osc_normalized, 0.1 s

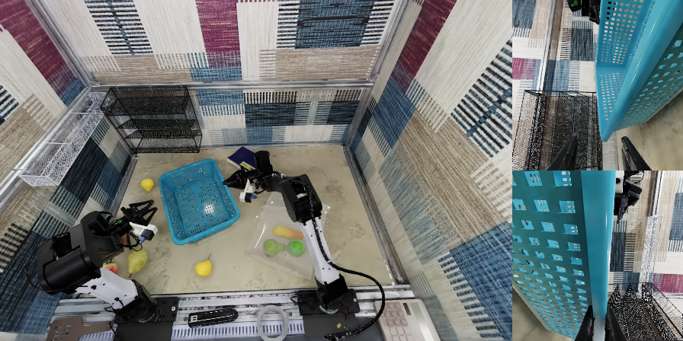R 440 46 104, -22 97 -5, -1 5 100, 10. L 329 329 129, 73 -68 -10, -12 3 -99, 41. Camera -110 -75 883, 62 -1 -79, -4 -100 -2

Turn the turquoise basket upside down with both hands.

[0.000, 0.000, 0.000, 0.000, 0.000, 0.000, 0.94, 0.010, -0.010, -0.029, 0.008, -0.021, -0.018, 0.14]
